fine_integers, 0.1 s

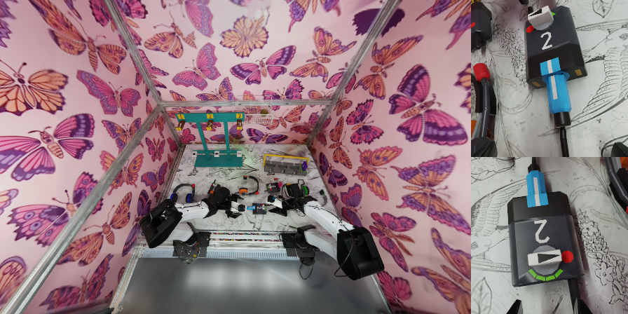R 163 -155 49, 10 68 -73, 99 -16 -2, 37. L 169 26 47, 14 -78 -61, -92 13 -38, 82. Camera -107 35 872, 63 3 -78, 2 -100 -2
16271,-15473,4920,-19429,-16367,-7490,3718,16913,2554,4729,14822,-20417,11152,8241

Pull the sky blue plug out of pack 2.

15977,-14864,5319,-18930,-16392,-7989,3661,16914,2554,4732,14821,-20418,11154,8404
